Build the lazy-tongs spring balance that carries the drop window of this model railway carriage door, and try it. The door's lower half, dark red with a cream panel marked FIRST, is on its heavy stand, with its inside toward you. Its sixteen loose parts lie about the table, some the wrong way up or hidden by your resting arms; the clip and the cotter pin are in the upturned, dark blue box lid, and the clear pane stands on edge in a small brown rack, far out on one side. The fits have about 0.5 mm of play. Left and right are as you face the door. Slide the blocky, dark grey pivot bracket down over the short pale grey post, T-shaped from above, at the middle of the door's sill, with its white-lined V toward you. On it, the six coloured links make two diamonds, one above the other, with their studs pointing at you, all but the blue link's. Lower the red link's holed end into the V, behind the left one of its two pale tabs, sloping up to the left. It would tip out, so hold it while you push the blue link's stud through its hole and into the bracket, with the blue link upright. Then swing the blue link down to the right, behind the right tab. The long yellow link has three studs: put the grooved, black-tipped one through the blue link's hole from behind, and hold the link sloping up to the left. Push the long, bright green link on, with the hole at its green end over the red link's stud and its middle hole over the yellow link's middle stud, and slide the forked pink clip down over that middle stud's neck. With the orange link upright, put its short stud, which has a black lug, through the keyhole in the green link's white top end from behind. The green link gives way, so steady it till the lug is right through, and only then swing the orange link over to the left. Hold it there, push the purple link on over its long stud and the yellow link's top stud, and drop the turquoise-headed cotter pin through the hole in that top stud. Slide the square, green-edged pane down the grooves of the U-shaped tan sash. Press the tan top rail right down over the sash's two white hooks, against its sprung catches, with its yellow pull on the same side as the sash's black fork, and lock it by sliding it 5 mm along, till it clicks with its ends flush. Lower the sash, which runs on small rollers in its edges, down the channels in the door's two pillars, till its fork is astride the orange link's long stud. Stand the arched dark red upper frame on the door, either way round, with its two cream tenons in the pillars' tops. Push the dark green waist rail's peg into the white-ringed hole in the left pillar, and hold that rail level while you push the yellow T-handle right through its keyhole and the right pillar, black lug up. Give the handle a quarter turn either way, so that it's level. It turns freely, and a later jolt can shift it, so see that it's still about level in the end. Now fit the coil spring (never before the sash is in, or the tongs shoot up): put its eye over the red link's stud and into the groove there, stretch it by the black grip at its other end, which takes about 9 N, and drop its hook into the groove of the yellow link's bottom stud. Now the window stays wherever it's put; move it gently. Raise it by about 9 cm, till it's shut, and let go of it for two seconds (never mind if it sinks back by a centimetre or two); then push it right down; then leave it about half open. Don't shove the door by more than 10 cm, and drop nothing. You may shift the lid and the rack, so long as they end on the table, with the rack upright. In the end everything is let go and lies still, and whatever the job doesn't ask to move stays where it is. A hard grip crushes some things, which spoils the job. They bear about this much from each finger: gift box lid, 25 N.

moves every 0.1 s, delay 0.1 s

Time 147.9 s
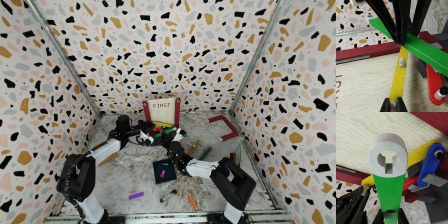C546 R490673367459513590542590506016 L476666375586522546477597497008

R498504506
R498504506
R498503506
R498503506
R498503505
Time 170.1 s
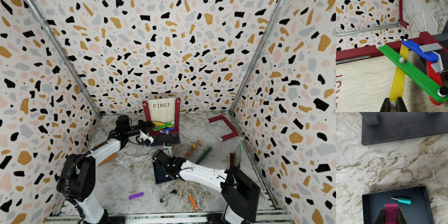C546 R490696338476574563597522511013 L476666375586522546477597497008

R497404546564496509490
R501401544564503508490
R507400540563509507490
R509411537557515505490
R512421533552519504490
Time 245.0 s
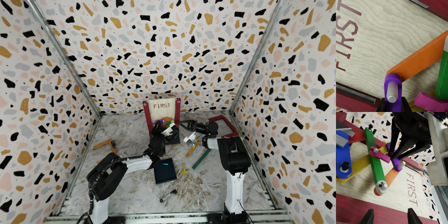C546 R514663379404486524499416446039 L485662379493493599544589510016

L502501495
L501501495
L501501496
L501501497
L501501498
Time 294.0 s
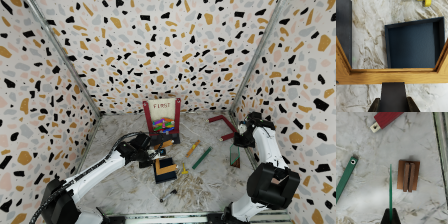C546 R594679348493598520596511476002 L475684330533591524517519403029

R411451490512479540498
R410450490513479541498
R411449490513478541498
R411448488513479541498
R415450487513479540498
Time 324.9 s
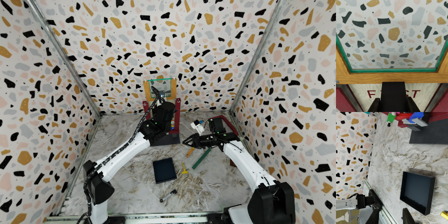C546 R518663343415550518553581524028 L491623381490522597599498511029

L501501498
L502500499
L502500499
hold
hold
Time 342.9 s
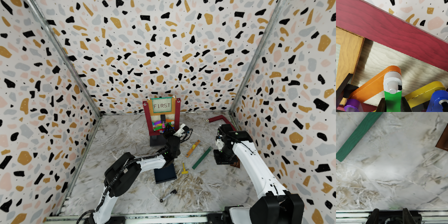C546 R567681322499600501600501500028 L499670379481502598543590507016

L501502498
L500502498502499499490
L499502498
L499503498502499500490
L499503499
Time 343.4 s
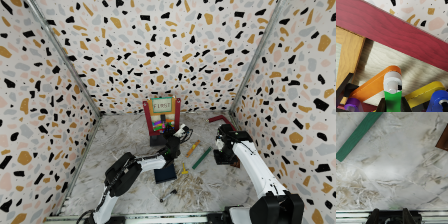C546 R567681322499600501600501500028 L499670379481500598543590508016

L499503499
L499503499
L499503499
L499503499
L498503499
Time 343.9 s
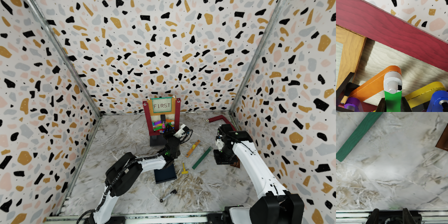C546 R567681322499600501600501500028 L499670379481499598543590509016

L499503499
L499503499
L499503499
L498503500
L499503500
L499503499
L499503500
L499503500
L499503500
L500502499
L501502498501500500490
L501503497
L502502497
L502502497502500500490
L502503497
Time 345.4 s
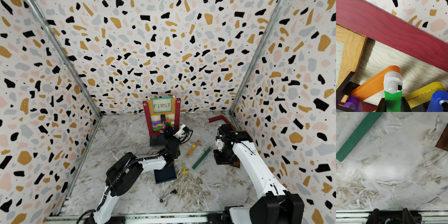C546 R567681322499600501600501500028 L499670379481498598544589510016

L502503497
L501503497
L502503497
L502503498
L502503498
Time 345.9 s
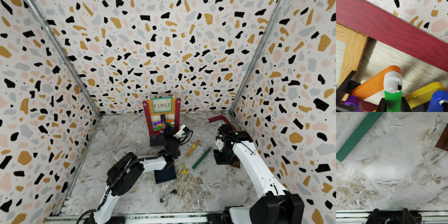C546 R567681322499600501600501500028 L499670378480496598544589512016

L502502498
L502503498
L501503499
L500502499
L499503500
L499502501
L499502502
L499502503
L501502503
L502502503
L502501504
L502501504
L502501504
L502501504
L502501504
L502501504
L502501504
L502501504
L502501504
L502501504
L502501504
L502500504
L502499504
L502499504
L502498504
L503497503
L503496503
L503495503
L503495503
L503494503
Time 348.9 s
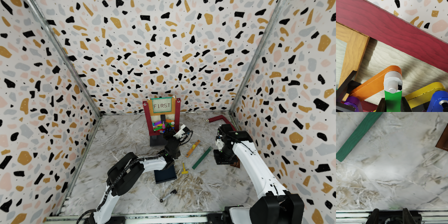C546 R567681322499600501600501500028 L499670378480496598544589512016

L503495503
L503495503
L503495503
L503495503
L502495503
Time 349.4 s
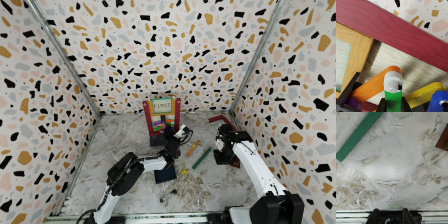C546 R567681322499600501600501500028 L499670379480497598544589512016

L502495502
L502495502
L502495502
L502495501
L501495501
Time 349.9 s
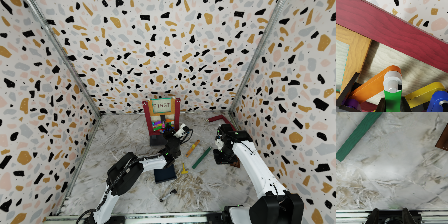C546 R567681322499600501600501500028 L499670379479498598544589511016

L501495501
L501497500
L501499499
L501499499500500500514
L501499499500500500510
L501498499501500500507
L500498499
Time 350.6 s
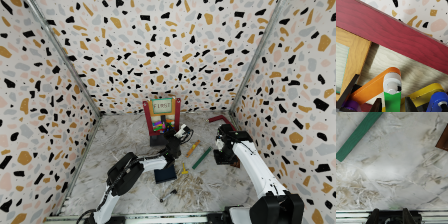C546 R567681322499600501600501500028 L500670379480498598543589511026

L499498499
L499498499
L498497499
L498497499
L498498499
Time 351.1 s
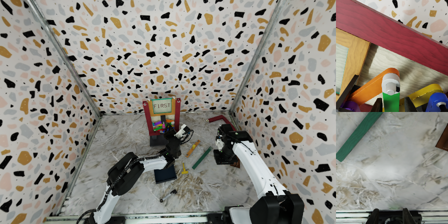C546 R567681322499600501600501500028 L500670379480497598543589511025

L498499499
hold
hold
hold
hold
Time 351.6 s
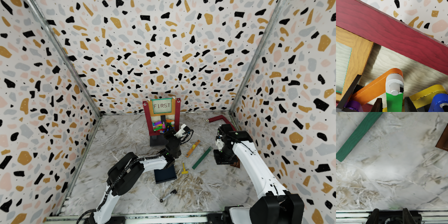C546 R567681322499600501600501500028 L500669379480497598544589512025

hold
L501501496
L502501493499501500500
L502501485
L503502477500502499500
L502497469500505493500
L500486466502508486500
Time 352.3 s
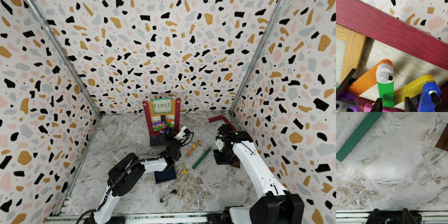C546 R567681322499600501600501500028 L500673376480498598542590510025

L489468472503513474500
R500500500499501500500 L481457478504518464500
R494503511500508500500 L475454485503523457514
R488506521500515501500 L472457490501527455515
R476513541500525501505 L471462496499529456508
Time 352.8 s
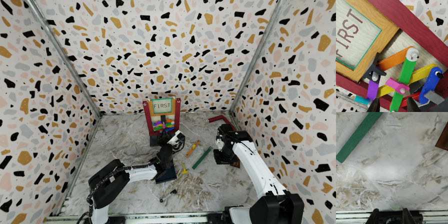C546 R566681323499600501600501497028 L494664365497499600568573503035

R466519555500533501505 L473466496498531457500
R459523566500538501500 L477467497498532457500
R458524569501541501500 L478468498498533457500
R459523568501540501500 L479469500498531460500
R460522566501539501500 L479468501499529462500
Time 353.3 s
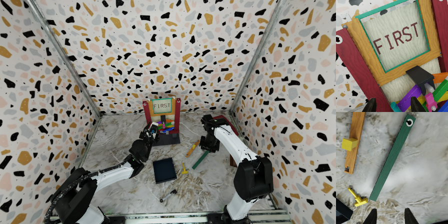C546 R552688346499600500592501461032 L476650367522492597594529481039

R467519552500530501500 L484470500501523469500
R474516538499522500500 L488473498502518476500
R487512516497514500500 L497481494502513485500
R494508503496508499500 L501485491502509491500
R499507494496505499500 L503488491502507495500
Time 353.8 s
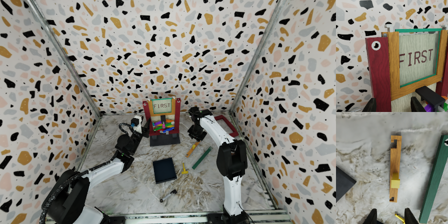C546 R540693366497600505577505436032 L468643371535483592594500465039

R500507494496502499500 L501490492502505497500
R499507495496501499500 L500490492502504497500
R499507495496500499500 L499490493502503498500
R499507495496500499500 L498491494
R499506497 L498495496
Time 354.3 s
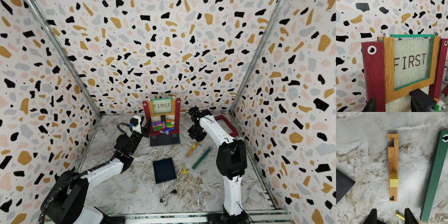C546 R540694365498600503575504434032 L469641370539481590592497460039

R499504499 L499500498
L500503500
L500503500
hold
hold
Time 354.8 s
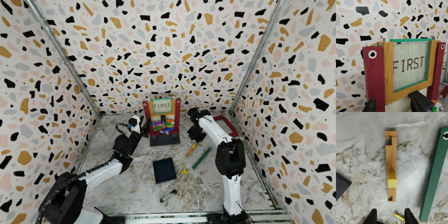C546 R540695364499600501575502434032 L469640369539480590591497459039

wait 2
R500505502501500500500
R500511503
R500522504502500500500
R501532503
R501528503
R501524505
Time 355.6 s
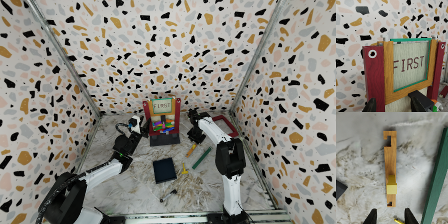C546 R540700364499600500575501434032 L469640369539480590591497459039

R501521506503499500500
R501522503
R502519502
R502517502
R502516501
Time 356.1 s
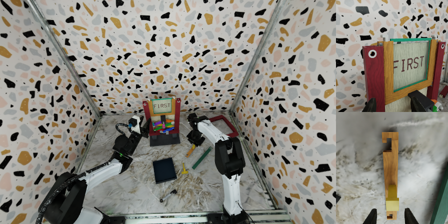C546 R540707364498600501575502434032 L469640369539480590591497459039

R502515501501499499500
R502515500
R502512500
R502512499
R502511500
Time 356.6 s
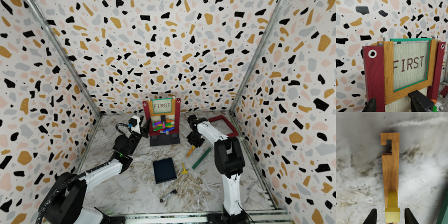C546 R540710364498600502575502434032 L469640369539480590591497459039

R502510500
R502509499
R503508499
R503507499
R503506499
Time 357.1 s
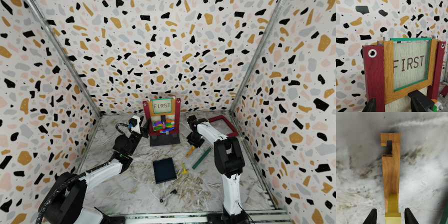C546 R540711364498600502575503434032 L469640369539480590591497459039

R503506499
R503505499499500498474
R502503500500500499474
R502501501500500499487
R502501501500500499492
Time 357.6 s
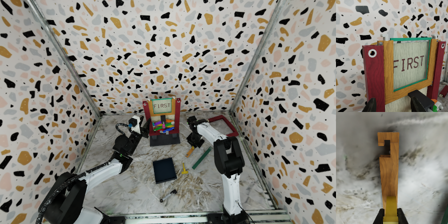C546 R540713364499600501575502434015 L469640369539480590591497459039

R502501501500500499492
R502501501500500499492
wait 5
R501497500500498499490
R501494500500497499490
R499490500500489499490
R498486500500481499490
R495485499500469499490
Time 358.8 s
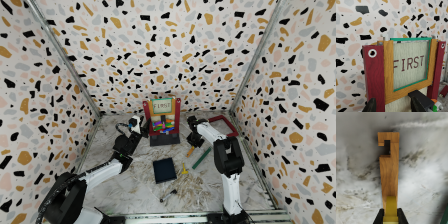C546 R541712364500600502578501438015 L469640369539480590591497459039

R491485497499460501490
R487488496499455502490
R486490495498452502490
R486492495498456502490
R486494496498460503490
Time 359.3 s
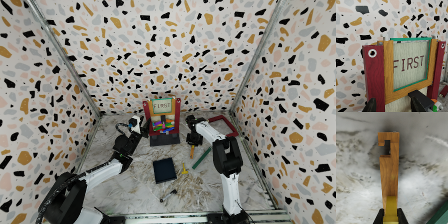C546 R539711364501600501598499480015 L469640369539480590591497459039

R488497497499471503490
R490499497499481503490
R491499498500489504490
R492499498500494504490
R492498498501496504490
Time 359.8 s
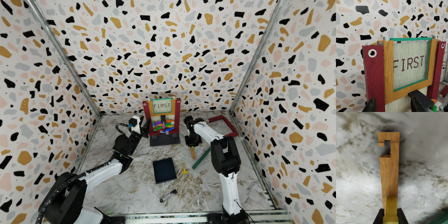C546 R538712364502600499600498509015 L469640369539480590591497459039

R492498497500498504490
R492497497500498504490
R492497496499499504490
R492497496499499504490
R492497496499499504490
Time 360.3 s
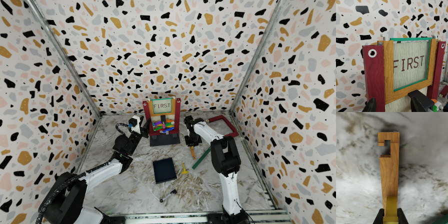C546 R538713365502600500599498511015 L469640369539480590591497459039

R493497496499499504490
R494497496499499503490
R495497496
R495497496
R496497497
R497498497
R498498497
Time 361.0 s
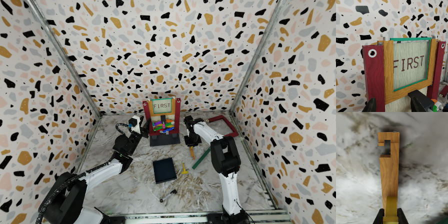C546 R536713364500600500599500511015 L469640369539480590591497459039

R500498498
R501498498
R502498499
R502498499
R502498500
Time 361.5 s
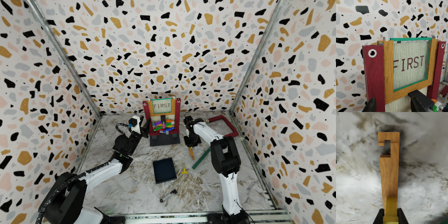C546 R536713363498600499599502512015 L469640369539480590591497459039

R502498500
R502498500
R502498500
R502498500
R502498501
R502499502
R502499502
R501499502
R501499502501501500523
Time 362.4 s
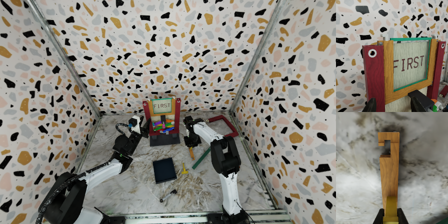C546 R536712363499600498599502512015 L469640369539480590591497459039

R501499502501501500523
R500499502501501500518
R500499503
R500499503
R500499503
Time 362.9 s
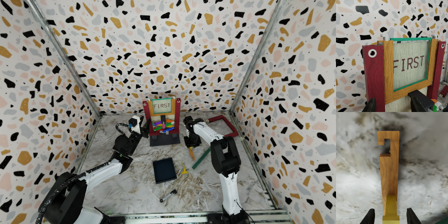C546 R536712363499600498599502512037 L469640369539480590591497459039

R500499503
R500499503
R500499503
R500499503
R500499502
R500499502
R500499502
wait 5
R501501500500508500500
R501501500500516501500
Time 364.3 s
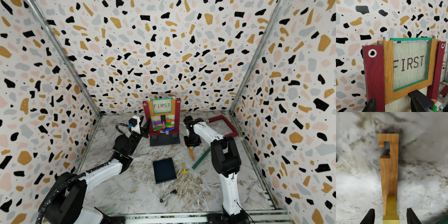C546 R536712363499600499599502511037 L469640369539480590591497459039

R501501500499529501500
R501501499498538501500
R501501498497546502500
R501501499497549503500
R501501498497551503500
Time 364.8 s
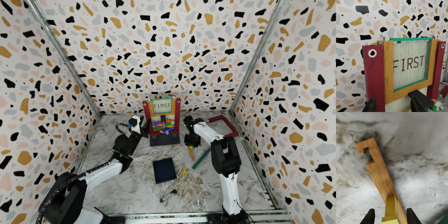C546 R536712364498600500597502475037 L469640369539480590591497459039

R500501498497552504500
R499501498496553504500
R499501498496553504500
R499501498496552504500
R499502498496551504500
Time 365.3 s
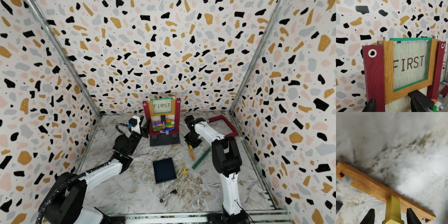C546 R536712364496600500564503423037 L469640369539480590591497459039

R499503497497547503500
R500504496497542503500
R500507497497531502500
R500509498498521502500
R500510498498512502500
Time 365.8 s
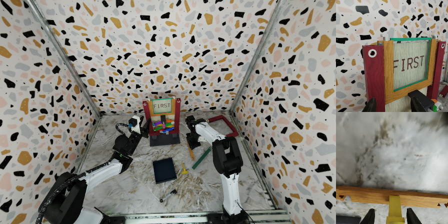C546 R535712364494600502520503402037 L469640369539480590591497459039

R501511496498507502500
R501508497498503501500
R501506497498502501500
R500504497
R500505496
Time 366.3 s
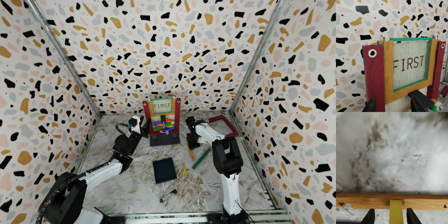C546 R535714365493600503513504401037 L469640369539480590591497459039

R501504496
R501504496
R501504496498500500470
R501504497498500500470
R500503497498500500485
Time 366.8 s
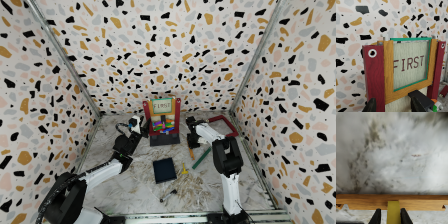C546 R535714364492600502512503401019 L469640369539480590591497459039

R500503498498500500492
R500503498499500500492
R500502498499500500492
R500502498
R500502498
R500502498
R500502498
R500502498
R500502498
R501502498
R501502498
R501502498
R501502498
R501498497498500499490
R501493495
R500480494498499499490
R499467493498498499490
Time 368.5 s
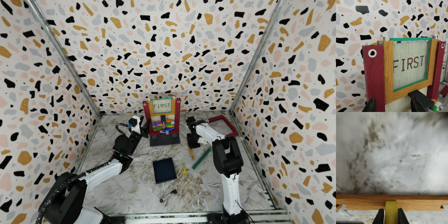C546 R535714364492600502512503401016 L469640369539480590591497459039

R496447494504492497490
R492430499512486497490
R486416498522476495490
R482408496528468492490
R480407495533464489490
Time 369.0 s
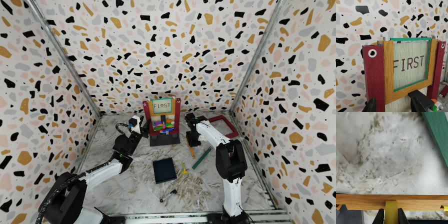C546 R533698360494600506524508403016 L469640369539480590591497459039

R481412495534463486490
R482418498535464483490
R481420503536465481490
R479418508538467480490
R475412514542468480490
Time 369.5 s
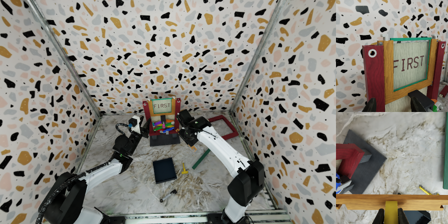C546 R523669354496592539567531433016 L469640369539480590591497459039

R472404520546470481490
R470397523549472482490
R467393527551476482490
R465391529553478482490
R463390532554483482490
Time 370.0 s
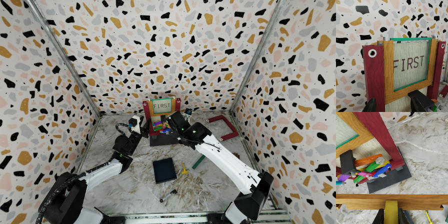C546 R510646357492569572594530482016 L469640369539480590591497459039

R463388533555486483490
R463393536552491485490
R462400538550495486490
R468423534539499490490
R476440526530501494490
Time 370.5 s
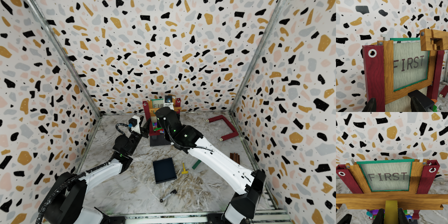C546 R494623369485530594599506514016 L469640369539480590591497459039

R488449514522502500490
R497450505518502505490
R501453500514502508490
R502457498512502508490
R502460498511502508490
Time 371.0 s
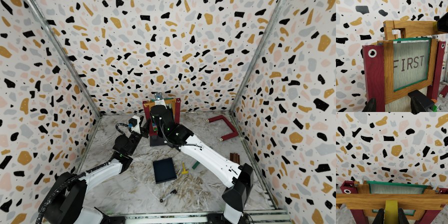C546 R489619374486518597599494516016 L469640369539480590591497459039

R502461498511502508490
R501466498509501508490
R500476498507501507490
R500486498504500504490
R500494499502500502490
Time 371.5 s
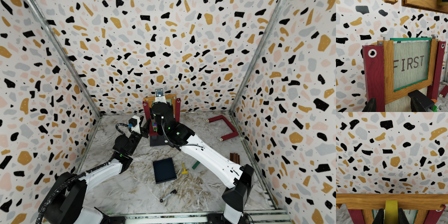C546 R489610374486509599599499514016 L469640369539480590591497459039

R501498499
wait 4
R502501504
R502501508
R501503516
R499503522
